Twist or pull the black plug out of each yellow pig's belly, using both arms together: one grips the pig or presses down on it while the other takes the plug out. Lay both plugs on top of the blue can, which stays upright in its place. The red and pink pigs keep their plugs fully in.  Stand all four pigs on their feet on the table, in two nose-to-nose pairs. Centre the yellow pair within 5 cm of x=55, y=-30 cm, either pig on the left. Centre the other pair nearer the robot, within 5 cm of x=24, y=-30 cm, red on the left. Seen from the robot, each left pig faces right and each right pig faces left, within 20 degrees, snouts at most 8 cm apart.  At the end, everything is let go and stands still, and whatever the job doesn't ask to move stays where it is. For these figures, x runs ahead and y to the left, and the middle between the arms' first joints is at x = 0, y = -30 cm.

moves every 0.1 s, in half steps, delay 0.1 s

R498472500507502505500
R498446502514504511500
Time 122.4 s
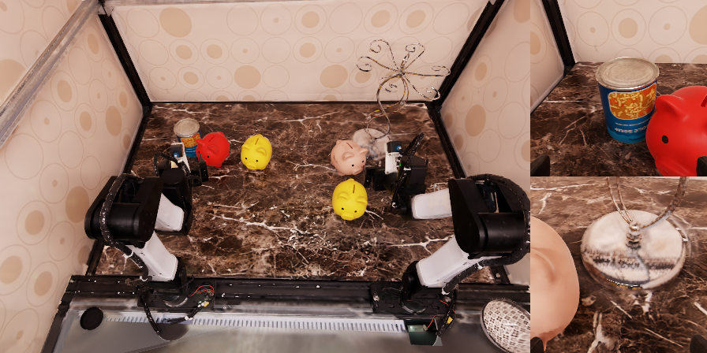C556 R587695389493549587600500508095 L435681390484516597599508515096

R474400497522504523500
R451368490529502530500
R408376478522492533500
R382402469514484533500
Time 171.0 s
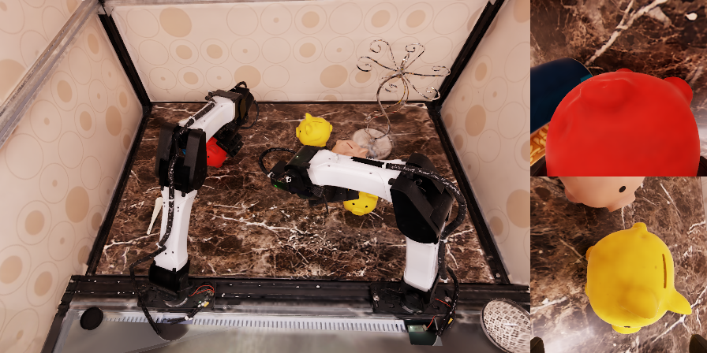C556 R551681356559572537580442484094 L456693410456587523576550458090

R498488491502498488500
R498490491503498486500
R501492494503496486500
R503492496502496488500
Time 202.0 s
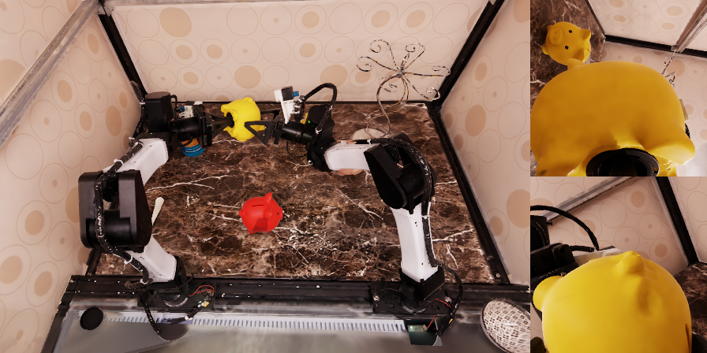C556 R486651399405486529520545587094 L475648396587520545512403521000

R496504501507502503500
R494504501
R494504499
R494504499
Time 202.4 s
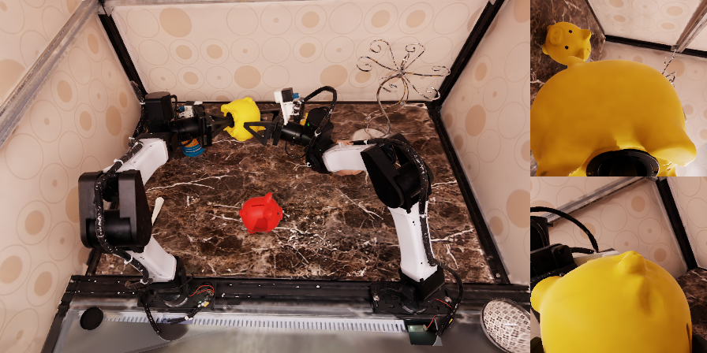C556 R486651399406485530521544587094 L475648396587520545512403521000

R496504499
R496504499
R496504499
R496502499
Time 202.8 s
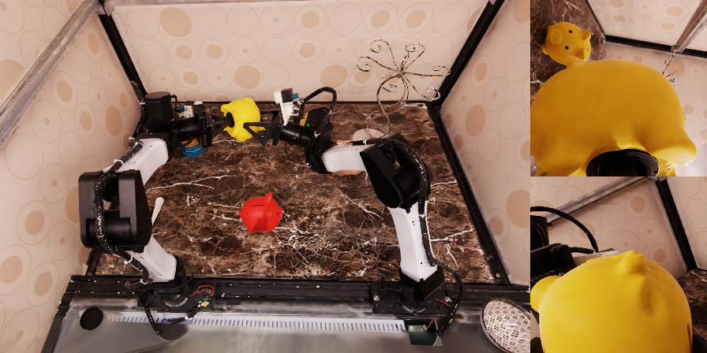C556 R486651399406485530521544587094 L475648396587521546512403521000

hold
hold
hold
hold
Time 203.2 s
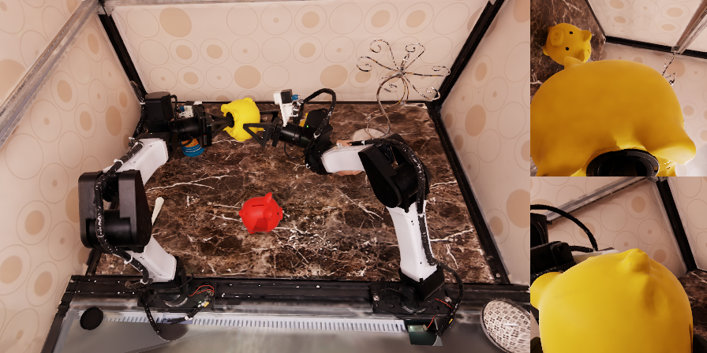C556 R485652400406484530521543588094 L475648396586521546512403521000

R498496500498504498500
R496496501498506498500
R496498501496508497500
R498496500497508495500
R498496498496506497500
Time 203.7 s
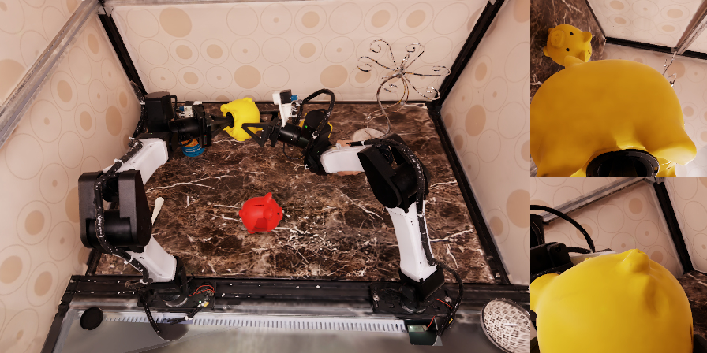C556 R485652400407484532523543588094 L475649396586521546512403521000

R500496498496504497500
R503496496494502497488 L505500497
R503496496494502497488 L505500497
R503496496494502497489 L505498497
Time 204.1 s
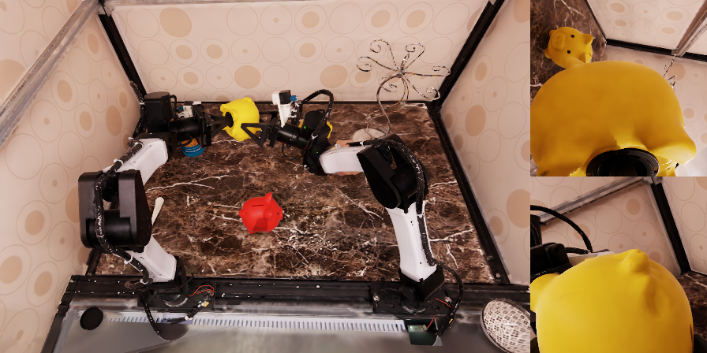C556 R484652400407485534524543587093 L475649396586521547512403521000

R503494496496500497490 L505498495
R503494496498500500490 L503498494
R503496496 L503498496
R503496496 L503498496
